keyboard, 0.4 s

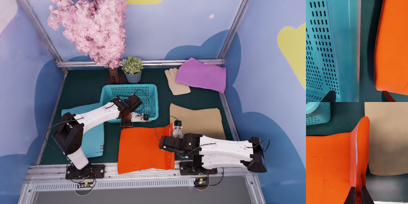R 112 863 308, -13 85 50, 99 16 -2, 10. L -131 898 443, 1 98 22, 3 22 -98, 64. Camera 984, 1 84 54, 100 -1 0

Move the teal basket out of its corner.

R> x10 L> d1 r2 s1
